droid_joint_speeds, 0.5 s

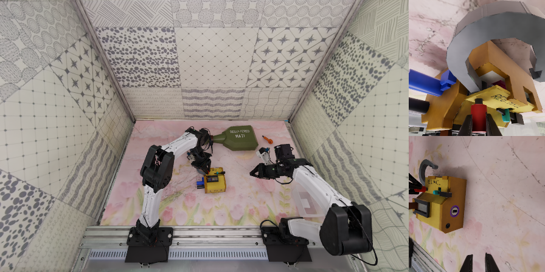R joints 6 71 47 -45 -35 6, 249 -184 126, 24 60 -76, 17 -80 -58, 14. L joints -31 120 96 -71 27 -79, 288 44 79, -31 -36 -88, 76 -65 0, 14. Camera -128 62 882, 63 0 -77, 0 -100 0

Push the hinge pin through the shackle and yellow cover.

[0.00, 0.00, 0.00, 0.00, 0.00, 0.00, 0.86, 0.00, 0.00, -0.02, 0.02, 0.00, 0.00, 1.00]
